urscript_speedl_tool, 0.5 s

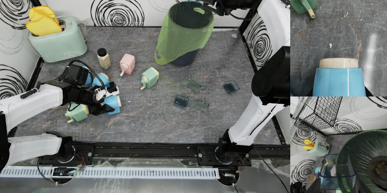R 214 371 612, -73 39 56, 62 72 31, 53. L -148 652 331, 63 77 15, 25 -1 -97, 57. Camera 703, 0 87 49, 100 0 0

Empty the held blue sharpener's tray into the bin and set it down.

speedl(in_tool([-0.009, 0.001, -0.013, -0.01, 0.00, -0.02]), a=5) # right
rq_move(118) # right
speedl(in_tool([0.002, -0.001, -0.001, 0.01, 0.00, 0.00]), a=5) # left
rq_move(39) # left
